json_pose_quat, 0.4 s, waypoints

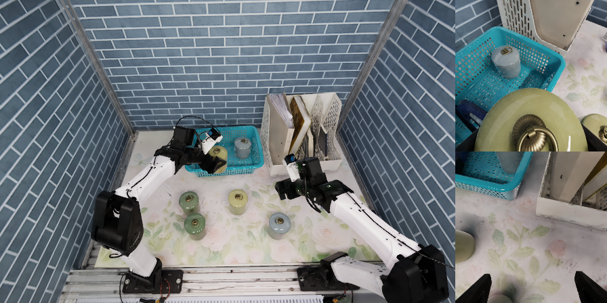R 300 -197 151, 59 21 -78, 34 -94 0, 89. L 404 78 202, 42 -68 -60, -82 -57 7, 81. Camera -125 29 883, 63 1 -78, -1 -100 -2
{"right": {"position": [0.300, -0.197, 0.151], "rotation": [0.056, -0.930, -0.162, -0.324], "gripper": 0.089}, "left": {"position": [0.404, 0.078, 0.202], "rotation": [0.235, 0.800, -0.400, 0.381], "gripper": 0.081}}

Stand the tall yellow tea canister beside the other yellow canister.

{"right": {"rotation": [0.056, -0.930, -0.162, -0.325], "gripper": 0.090}, "left": {"position": [0.354, 0.060, 0.234], "rotation": [0.227, 0.781, -0.390, 0.432], "gripper": 0.066}}
